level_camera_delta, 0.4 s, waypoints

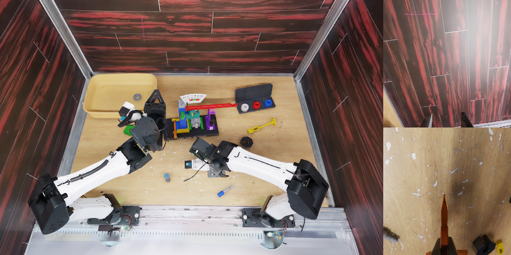R 84 887 323, 2 96 29, -3 -28 96, 6. L -125 630 480, 0 -5 100, 11 -99 -5, 28. Camera 981, -1 87 49, 100 1 0

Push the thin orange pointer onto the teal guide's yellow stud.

R495480519513536530495 L501496524499501519501
